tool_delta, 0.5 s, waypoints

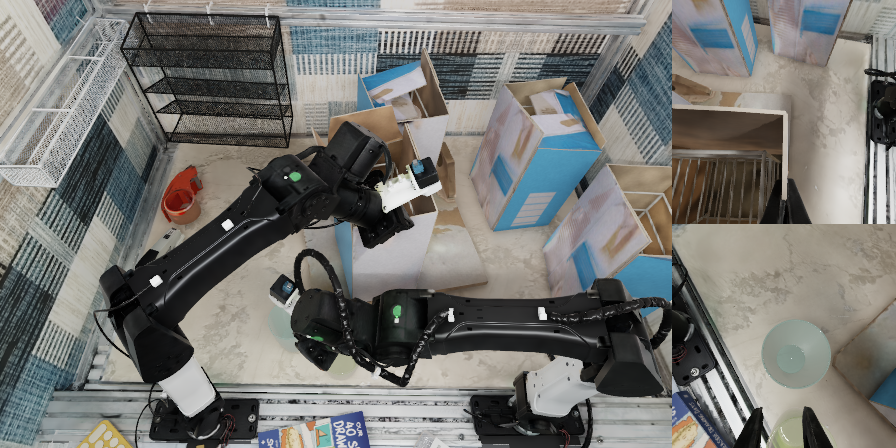R -67 678 249, -55 76 35, 54 1 84, 26. L 103 561 383, 71 68 17, 23 0 -97, 3. Camera 861, -2 83 56, 100 2 0

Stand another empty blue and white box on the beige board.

R513484541504494494501 L500501501499500501497
